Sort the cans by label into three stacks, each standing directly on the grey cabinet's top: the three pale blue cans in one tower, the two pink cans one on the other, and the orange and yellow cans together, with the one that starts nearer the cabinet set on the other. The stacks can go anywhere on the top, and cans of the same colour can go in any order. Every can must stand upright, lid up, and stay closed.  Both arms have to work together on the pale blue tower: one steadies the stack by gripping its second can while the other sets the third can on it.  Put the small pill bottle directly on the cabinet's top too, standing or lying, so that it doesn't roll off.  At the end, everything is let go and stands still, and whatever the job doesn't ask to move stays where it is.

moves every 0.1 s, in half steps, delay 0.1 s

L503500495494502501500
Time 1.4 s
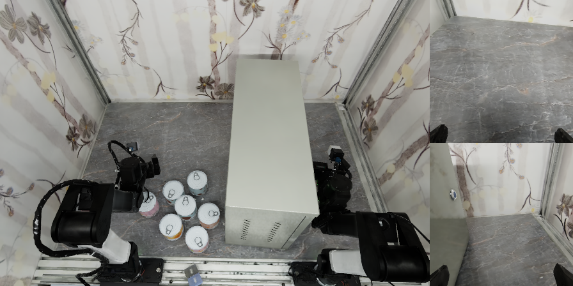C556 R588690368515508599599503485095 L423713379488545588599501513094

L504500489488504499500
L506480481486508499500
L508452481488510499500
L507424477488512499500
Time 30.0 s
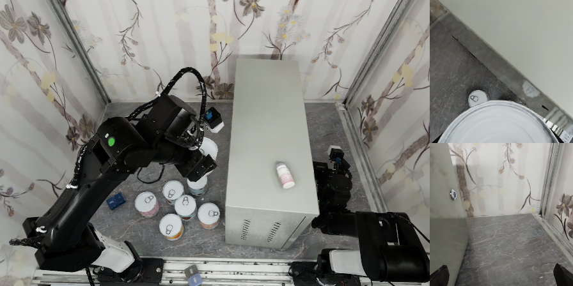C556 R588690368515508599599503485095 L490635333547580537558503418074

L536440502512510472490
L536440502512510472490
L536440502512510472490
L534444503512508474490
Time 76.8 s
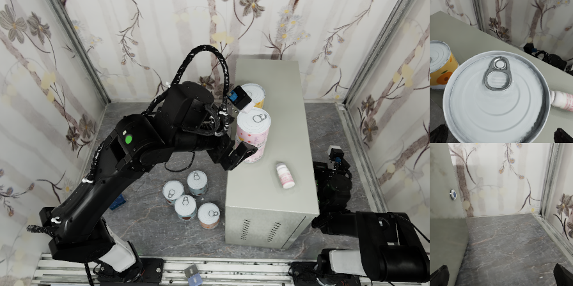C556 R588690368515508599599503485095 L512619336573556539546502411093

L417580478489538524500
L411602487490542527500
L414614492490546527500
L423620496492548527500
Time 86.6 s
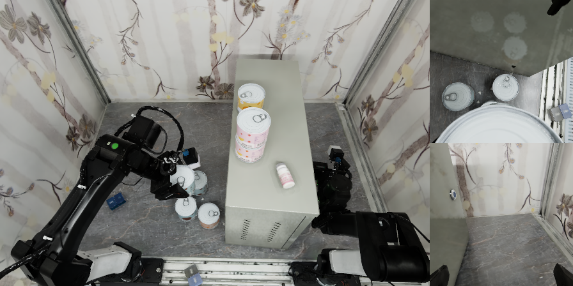C556 R588690368515508599599503485095 L475663327559581502513493401074

L530368466512444501490
L530376467515444499490
L528392475515446497490
L528402484515446495490
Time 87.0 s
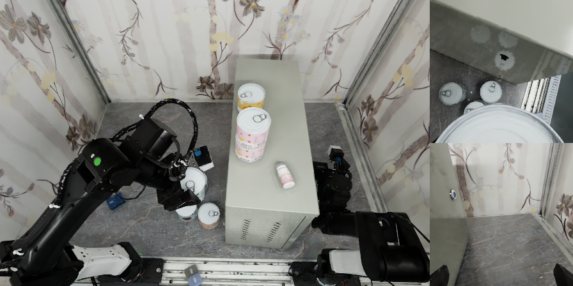C556 R588690368515508599599503485095 L483645314555583511527495404074

L524416495516452493490
L520422500517456489490
L516432510517466485490
L516438512518474481490
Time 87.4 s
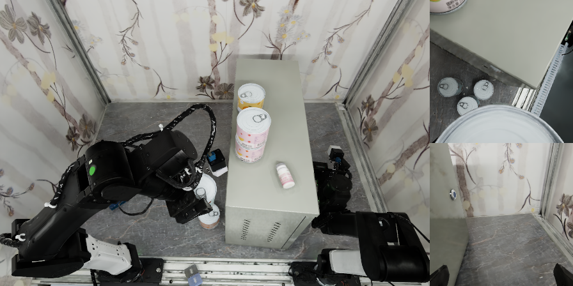C556 R588690368515508599599503485095 L490636306549585518538498408074

L510446521519480479490
L507450526519482479490
L504454529516484481490
L504454528516486481490
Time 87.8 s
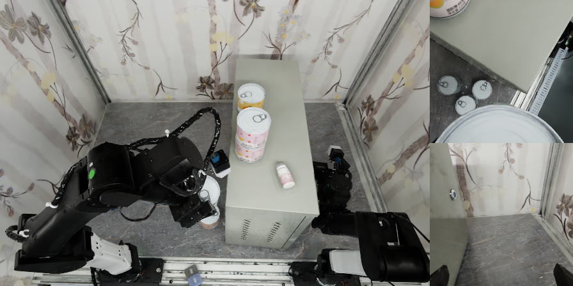C556 R588690368515508599599503485095 L491635305549585521542498409074

L503454525516488481490
L503456525518490481490
L503460523516492483490
L504466517514494485490
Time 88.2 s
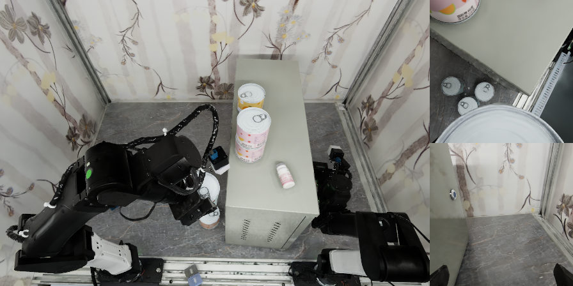C556 R588690368515508599599503485095 L490634307549584524544500410074

L506470511509496486490
L507476508507498487490
L505486503504500491490
L506494501
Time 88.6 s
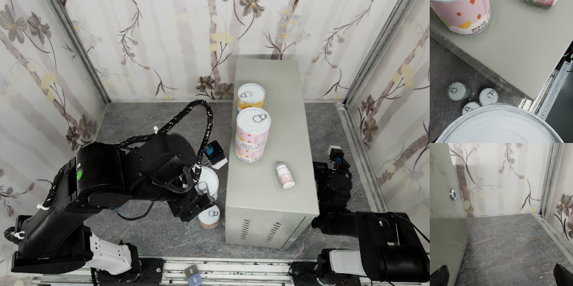C556 R588690368515508599599503485095 L490630308553580529546502411074

L506502501
L504508501
L502508500
L502510500
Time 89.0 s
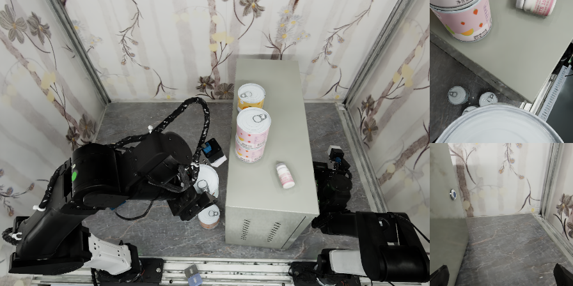C556 R588690368515508599599503485095 L491629309555578530547501411074

L500508500
L500506498
hold
hold
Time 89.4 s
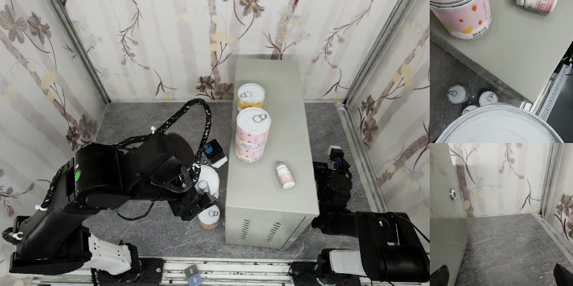C556 R588690368515508599599503485095 L491630309554579530547501411074

hold
L516500503500500500490
L531498509500498498490
L564500516
L592500520
L602504522
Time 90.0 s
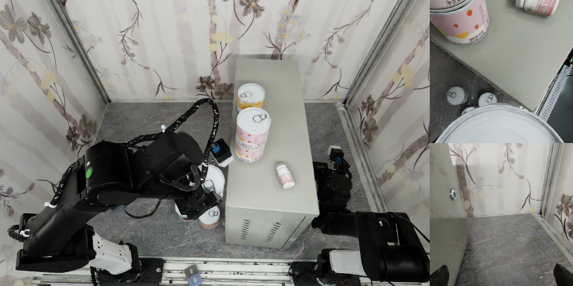C556 R588690368515508599599503485095 L496631310553579529546501411074

L595508523503500495490
L568504517502498498490
L549498511502496500490
L540486505
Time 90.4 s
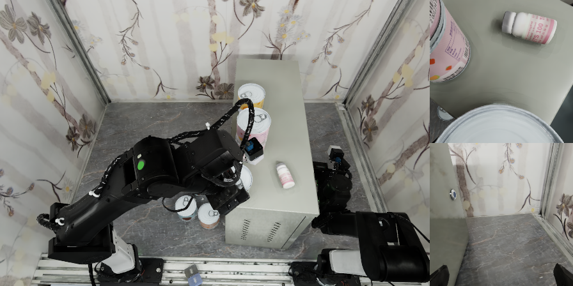C556 R588690368515508599599503485095 L510634313553580528545501411074

L532488503
L527490506502496500490
L525496509502498500490
L513504507
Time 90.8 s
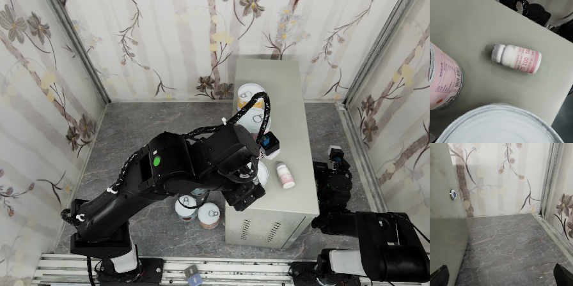C556 R588690368515508599599503485095 L518631314556578529545500411074

L503510505502496502490
L497514503
L497518503
L493508503
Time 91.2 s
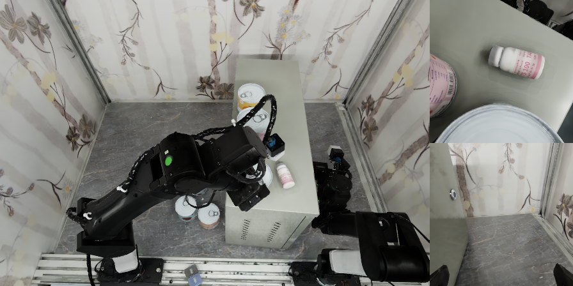C556 R588690368515508599599503485095 L520635314553580528545501411074

L488500499504496493490
L484506499502498498490
L482512498
L482512498
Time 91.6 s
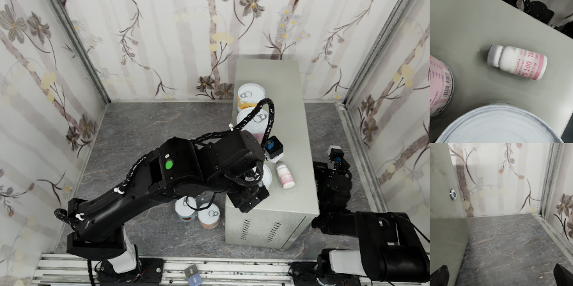C556 R588690368515508599599503485095 L520636314556578529545500411074

L484512499501498506490
L484512499500498508490
L484512499500498510490
L484512499498498510490
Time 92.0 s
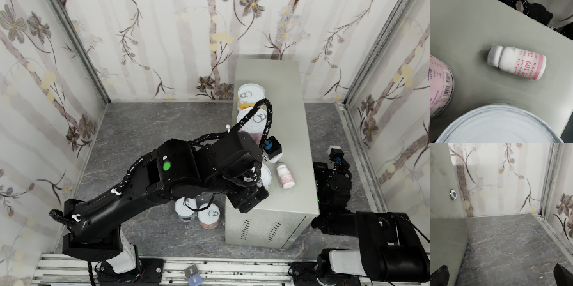C556 R588690368515508599599503485095 L520636314557577529545500411074

L484512499498498508490
L484512499500498508490
L484512499500498508490
L484512499500498508490
L486512499500498508490
L486512499500498508490
L488512497498500508490
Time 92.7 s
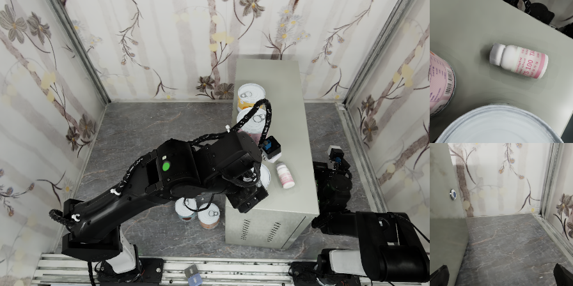C556 R588690368515508599599503485095 L519636314556577530546500411074

L492512498498500508490
L494512499499500506490
L496510499499502506490
L496510499
